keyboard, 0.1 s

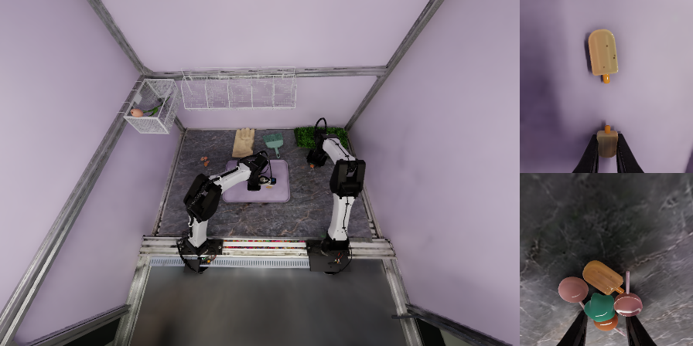R 302 837 457, -1 100 -1, 88 0 -48, 39. L -42 831 316, 10 100 1, -3 1 -100, 15. Camera 850, -2 90 44, 100 3 0

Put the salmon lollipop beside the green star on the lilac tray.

R> f2 L> f1 x7
